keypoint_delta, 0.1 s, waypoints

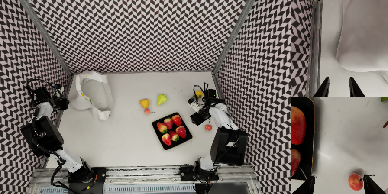R 303 887 408, -7 99 16, 82 -3 56, 74. L -526 862 516, 1 79 61, 100 0 -1, 32. Camera 978, -2 84 54, 100 2 0

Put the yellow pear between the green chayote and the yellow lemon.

R408487544486495486480504509 L500500500505499500496499500
